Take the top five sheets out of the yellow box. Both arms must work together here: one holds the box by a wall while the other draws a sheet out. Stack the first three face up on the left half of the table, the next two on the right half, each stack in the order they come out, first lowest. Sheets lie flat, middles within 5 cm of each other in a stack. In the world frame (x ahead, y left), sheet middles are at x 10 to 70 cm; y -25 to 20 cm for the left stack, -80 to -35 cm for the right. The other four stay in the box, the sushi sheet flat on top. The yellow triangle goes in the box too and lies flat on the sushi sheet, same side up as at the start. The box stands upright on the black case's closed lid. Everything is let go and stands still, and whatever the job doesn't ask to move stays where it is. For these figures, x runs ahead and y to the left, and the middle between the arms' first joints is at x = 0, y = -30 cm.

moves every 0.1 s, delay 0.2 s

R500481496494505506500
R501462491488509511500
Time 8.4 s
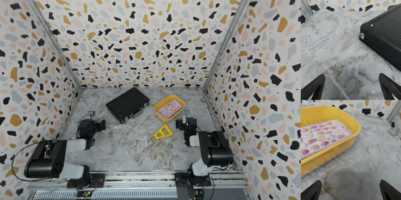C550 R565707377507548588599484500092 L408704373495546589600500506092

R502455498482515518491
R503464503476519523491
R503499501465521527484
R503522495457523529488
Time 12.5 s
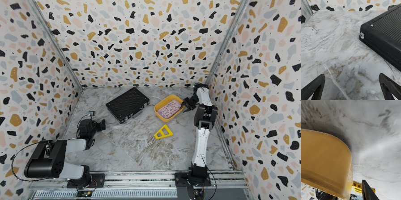C550 R564708397452588496561530427034 L408704373495546589600500506092

hold
hold
hold
R501500500500500500474
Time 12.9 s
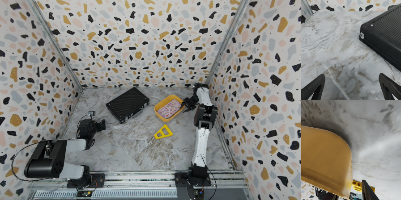C550 R563707396451587495562530428034 L408704373495546589600500506092

R501500500500500500474
R501500500500500500487
R502502499
R502502499
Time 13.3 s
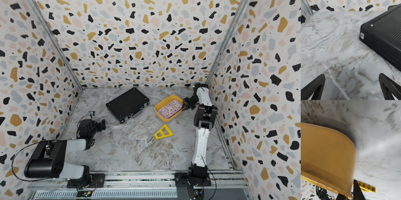C550 R563707397450587495562531428008 L408704373495546589600500506092

R502502499
R502502499500500499492
R502501499500500499492
R501501499500501499495
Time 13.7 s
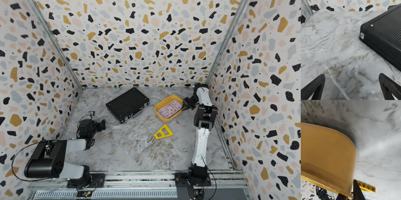C550 R563707397450587495562531428008 L408704373495546589600500506092

R501501500500500499495
R500501499500500499495
hold
hold
hold
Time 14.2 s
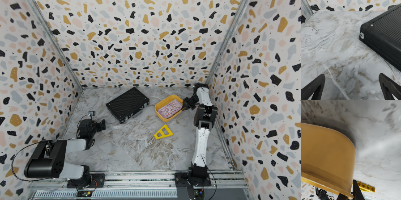C550 R563707396451587495562531428006 L408704373495546589600500506092

hold
hold
R501484496504500504495
R503468492509500508495
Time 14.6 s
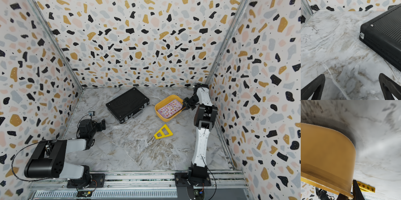C550 R563707396450587495562531428006 L408704373495546589600500506092

R503452488514500512495
R502437489518500515495
R499422496524500518495
R494411502529499521495
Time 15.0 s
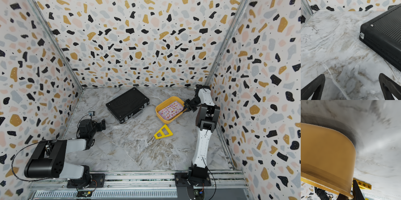C550 R565706391449586495561532427006 L408704373495546589600500506092

R484414501530498522495
R476421497529498523495
R460437493527503521495
R449446494527507519495
